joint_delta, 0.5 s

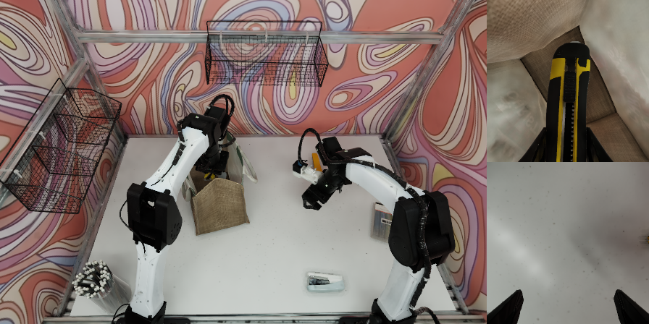R joints 16 108 84 -56 -8 -33, 376 -176 101, 15 19 -97, 76 -65 -1, 92. L joints -20 124 125 -81 -5 -9, 428 157 173, 19 2 -98, -19 -98 -6, 36. Camera -117 60 888, 63 0 -77, 0 -100 0

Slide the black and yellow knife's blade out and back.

R500500500500501500499 L510492315662559524497
